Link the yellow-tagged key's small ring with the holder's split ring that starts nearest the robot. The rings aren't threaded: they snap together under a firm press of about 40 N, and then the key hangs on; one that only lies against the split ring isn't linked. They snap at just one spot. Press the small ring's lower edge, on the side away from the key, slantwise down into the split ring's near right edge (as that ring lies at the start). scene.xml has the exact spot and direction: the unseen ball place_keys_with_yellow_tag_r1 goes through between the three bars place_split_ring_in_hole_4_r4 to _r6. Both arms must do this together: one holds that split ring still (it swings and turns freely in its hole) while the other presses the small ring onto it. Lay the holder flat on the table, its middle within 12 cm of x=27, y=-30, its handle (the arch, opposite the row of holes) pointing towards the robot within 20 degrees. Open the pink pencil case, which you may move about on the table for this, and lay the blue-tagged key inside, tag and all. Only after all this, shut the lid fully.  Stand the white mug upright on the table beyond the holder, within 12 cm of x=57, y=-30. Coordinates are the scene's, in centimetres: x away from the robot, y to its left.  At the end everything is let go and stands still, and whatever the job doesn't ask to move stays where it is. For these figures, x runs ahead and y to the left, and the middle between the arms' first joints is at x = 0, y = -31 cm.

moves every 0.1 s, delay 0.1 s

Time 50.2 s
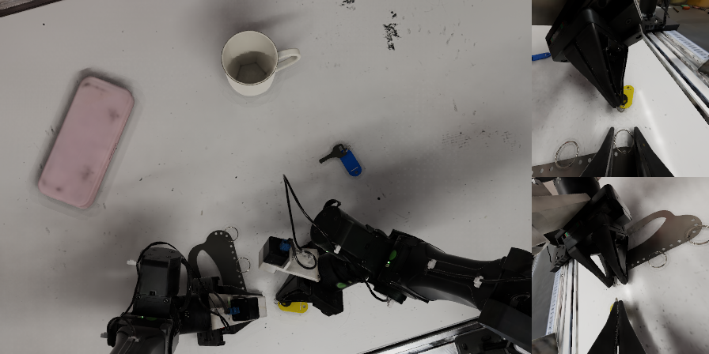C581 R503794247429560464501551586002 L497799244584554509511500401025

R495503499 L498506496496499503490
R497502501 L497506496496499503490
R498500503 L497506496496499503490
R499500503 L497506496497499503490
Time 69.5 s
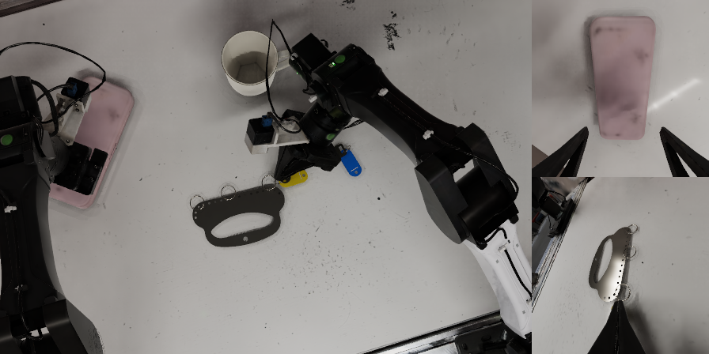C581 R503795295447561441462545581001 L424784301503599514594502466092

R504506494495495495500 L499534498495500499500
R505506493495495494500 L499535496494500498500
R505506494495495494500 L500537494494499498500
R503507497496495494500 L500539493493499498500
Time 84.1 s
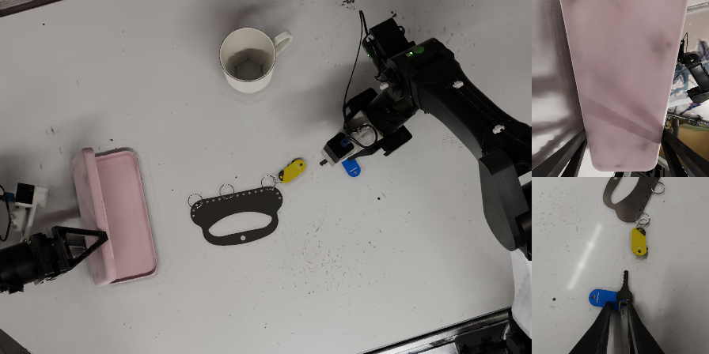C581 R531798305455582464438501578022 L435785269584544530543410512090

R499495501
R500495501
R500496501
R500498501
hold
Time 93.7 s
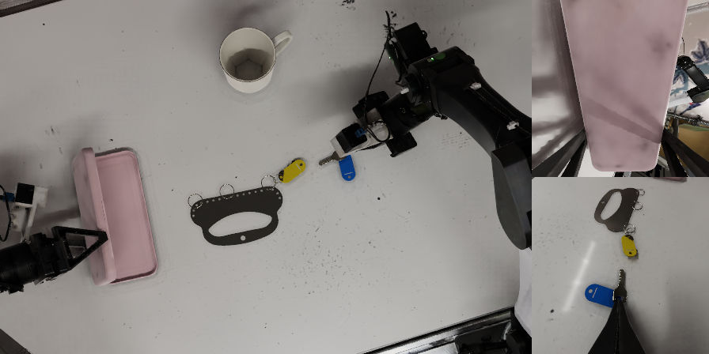C581 R531797305439571465450500587001 L435785269584544530543410512090

R497465501
R495455503502502501500
R488446503503504502500
R483441501502507503500
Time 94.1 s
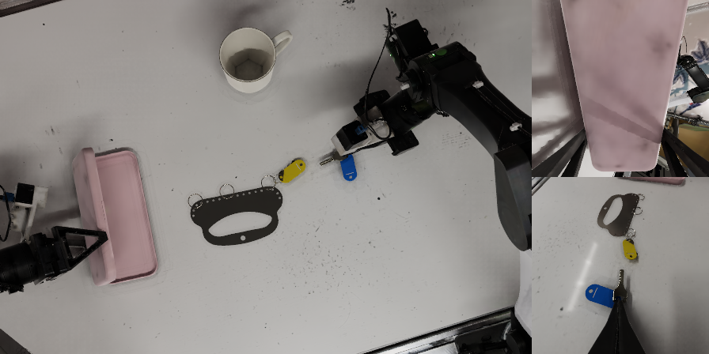C581 R531793305439571464450502587001 L435785269584544530543410512090

R485452501502506503500
R488465499501504502500
R493477499500503502500
R495481500
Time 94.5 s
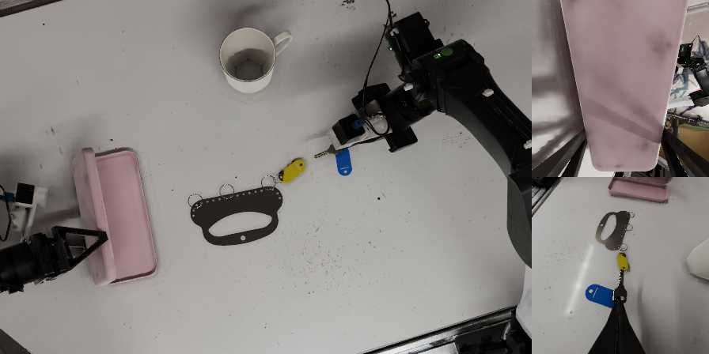C581 R529784306437571468454500589001 L435785269584544530543410512090

R495481501
R495481501
R495482501502501502500
R496485501502500502500
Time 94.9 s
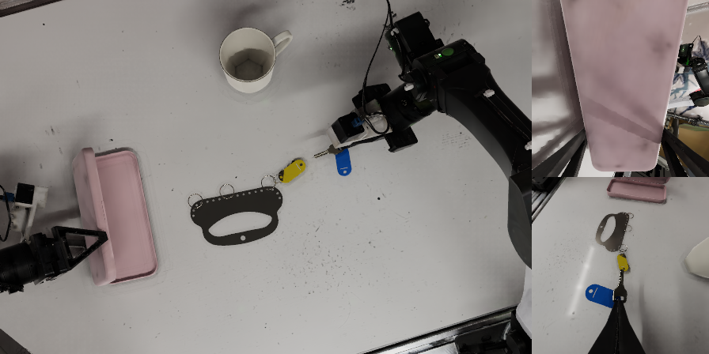C581 R528782305437570468456501590001 L435785269584544530543410512090

R497491501
R499498500
R500502499
R501503499
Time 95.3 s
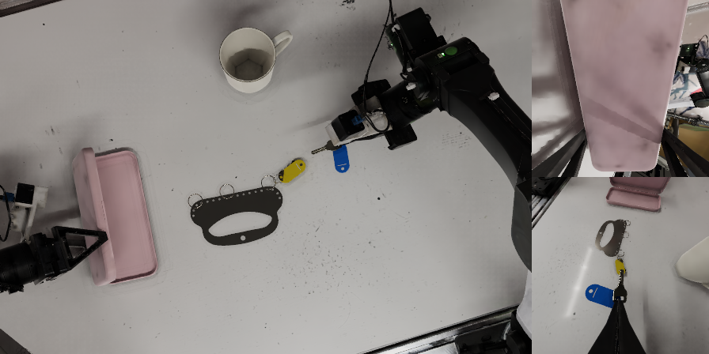C581 R527779306435570469456499590001 L435785269584544530543410512090

R500503500
R501503500
R501503500
R500503500
R500503500
R500503500
R500503500
R501503500
R500503500
R500503500
R500503500
R500503500
R501503500
R486504497500502500500
R471505495499504501500
R459506493499505501500
R454505494499507501500
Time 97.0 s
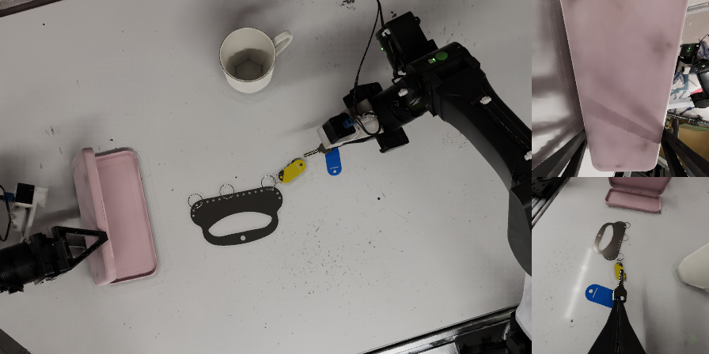C581 R522779304435570469456499590001 L435785269584544530543410512090

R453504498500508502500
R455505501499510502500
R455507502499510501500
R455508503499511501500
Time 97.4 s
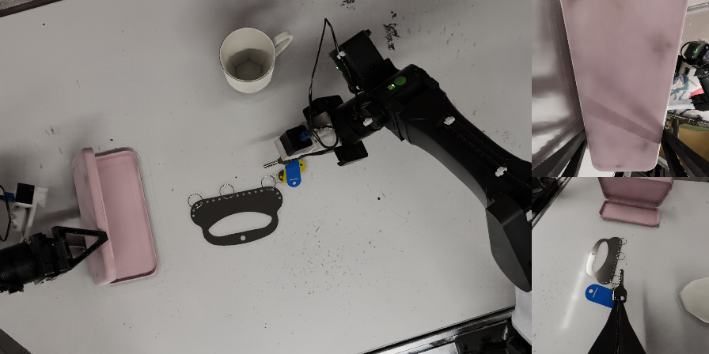C581 R506780300432567471460499591000 L435785269584544530543410512090

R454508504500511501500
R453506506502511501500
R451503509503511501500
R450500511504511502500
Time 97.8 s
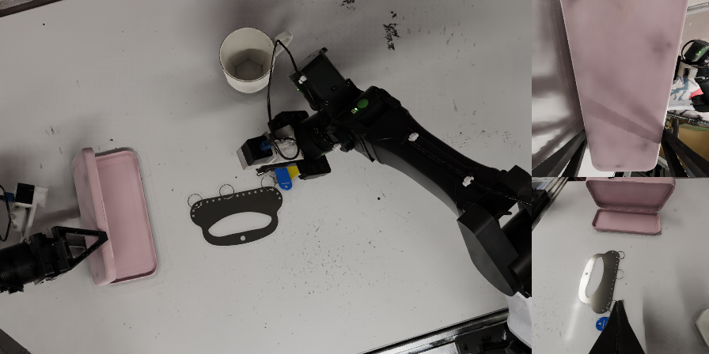C581 R493783295432567471464504593000 L435785269584544530543410512090

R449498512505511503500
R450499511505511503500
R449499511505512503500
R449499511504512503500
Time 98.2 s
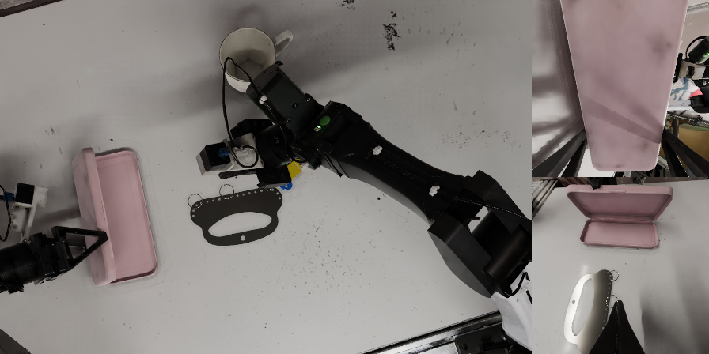C581 R478785293430567475470504595000 L435785269584544530543410512090

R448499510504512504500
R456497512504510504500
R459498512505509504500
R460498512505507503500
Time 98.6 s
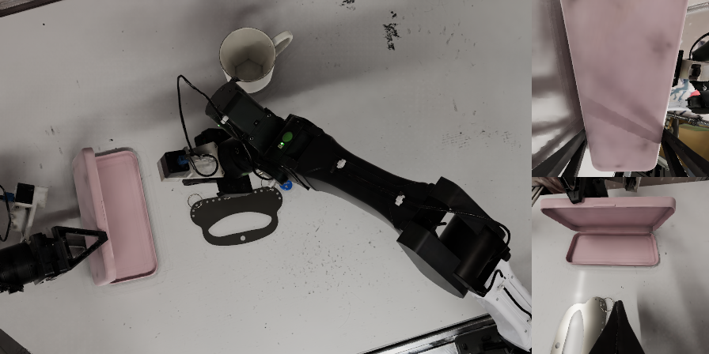C581 R466787291429567477474505596000 L435785269584544530543410512090

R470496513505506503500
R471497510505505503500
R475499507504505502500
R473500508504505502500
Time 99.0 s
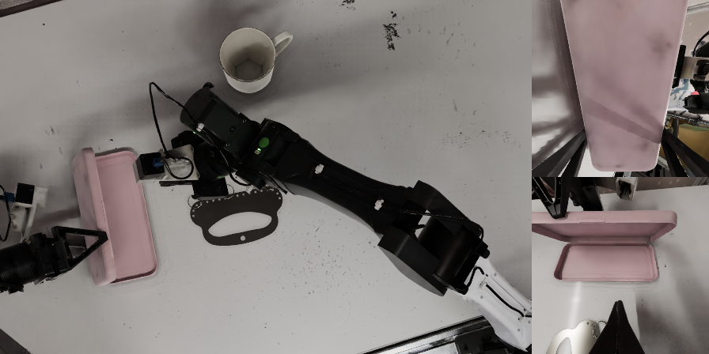C581 R457788291428566480476503597000 L435785269584544530543410512090

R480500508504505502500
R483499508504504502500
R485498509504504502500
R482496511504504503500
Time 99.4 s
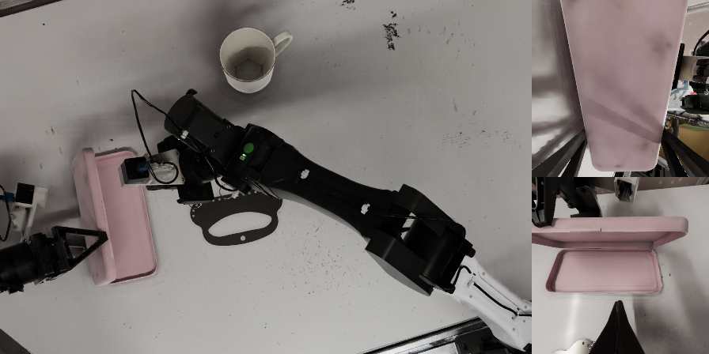C581 R452789290428566480476504597000 L435785269584544530543410512090

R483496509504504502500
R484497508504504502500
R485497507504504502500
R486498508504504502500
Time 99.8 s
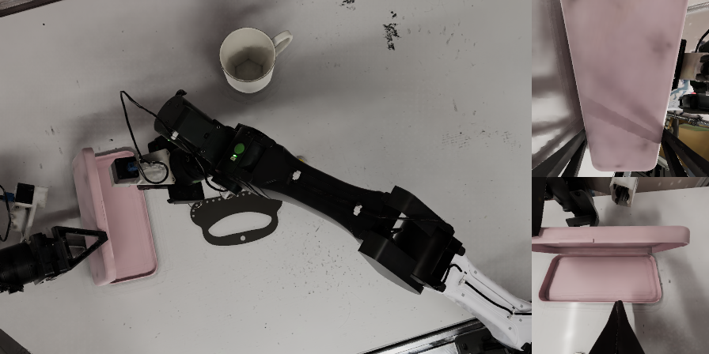C581 R449790290428566480477504597000 L435785269584544530543410512090

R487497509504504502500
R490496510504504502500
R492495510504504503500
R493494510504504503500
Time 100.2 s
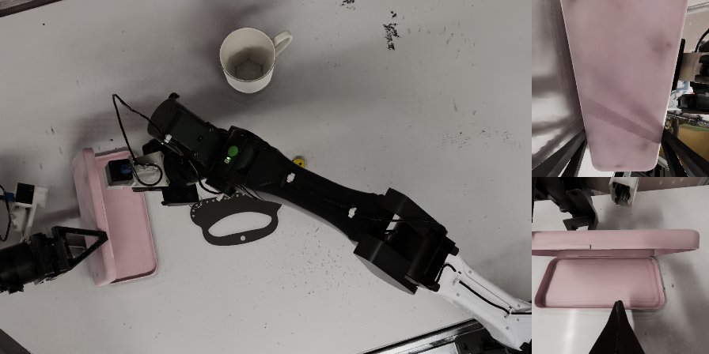C581 R448791290428567480477504597000 L435785269584544530543410512090

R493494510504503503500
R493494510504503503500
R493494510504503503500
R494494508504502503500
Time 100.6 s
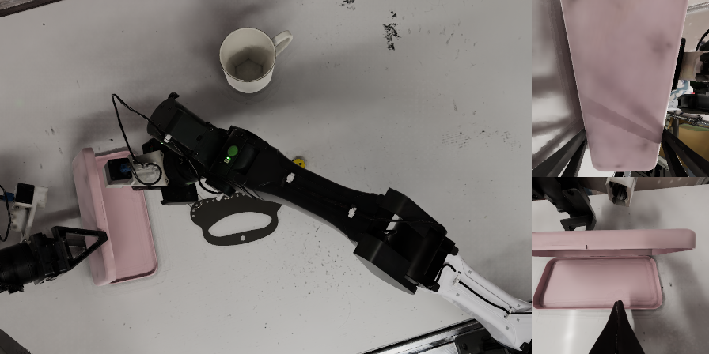C581 R447791290428567482478503598000 L435785269584544530543410512090

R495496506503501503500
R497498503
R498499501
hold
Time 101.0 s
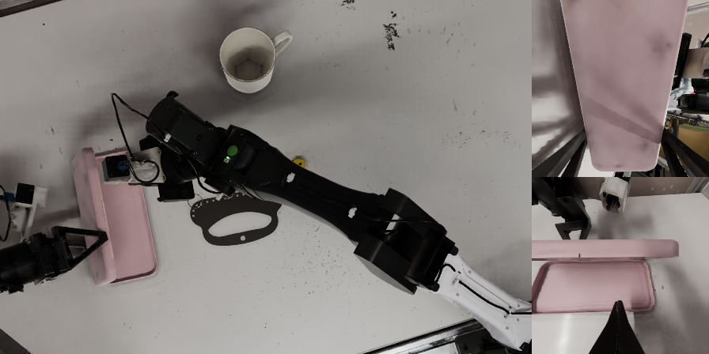C581 R446789292426565485480499598000 L435785269584544530543410512090

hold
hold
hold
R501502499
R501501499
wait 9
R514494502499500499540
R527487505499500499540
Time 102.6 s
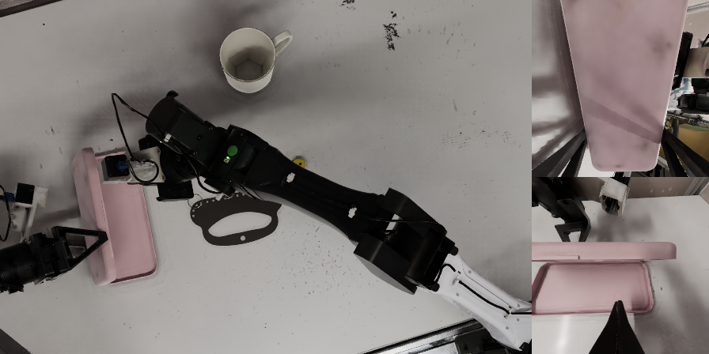C581 R446789292426565485480499598007 L435785269584544530543410512090

R534479506499500500526
R536459512502500502500
R534442518506499504500
R533444515506498503500
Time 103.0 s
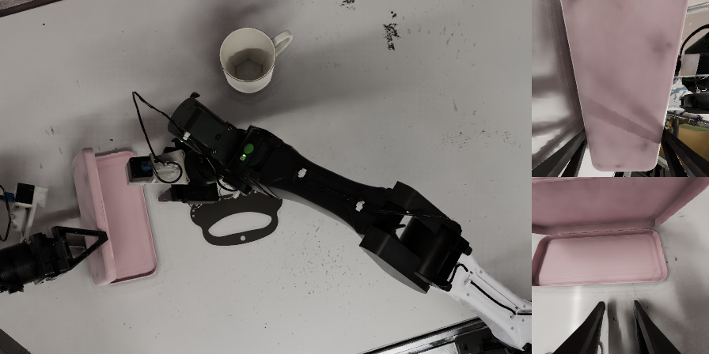C581 R457795292432571483481505598040 L435785269584544530543410512090

R538457509505497499500
R543471505504497494500
R545481502503497491500
R547482504504498490500
